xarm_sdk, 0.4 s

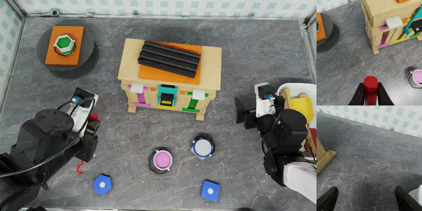R 383 -279 79, 90 13 -42, 21 -96 16, 88. L 253 169 211, 63 -21 -75, -38 -92 -6, 17. Camera 122 1 729, 33 2 -94, 3 -100 -1
right.set_servo_cartesian([383.2, -279.3, 79.1, 159.5, -63.5, 30.9])
right.set_gripper_position(850)
left.set_servo_cartesian([252.6, 169.3, 210.7, -175.7, -41.2, -25.0])
left.set_gripper_position(167)

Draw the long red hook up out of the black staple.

right.set_servo_cartesian([383.2, -279.3, 79.2, 159.5, -63.5, 30.9])
left.set_servo_cartesian([252.4, 219.8, 171.6, -173.2, -30.8, -35.0])
left.set_gripper_position(0)
